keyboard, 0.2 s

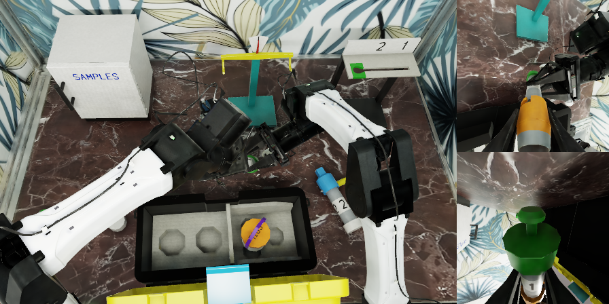R 37 723 339, -85 34 -41, 48 17 -86, 32. L 10 659 315, 33 87 37, 92 -38 7, 42. Camera 843, 0 89 45, 100 0 0

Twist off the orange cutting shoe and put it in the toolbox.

R> s1 x16 L> a1 r4 s2 x22
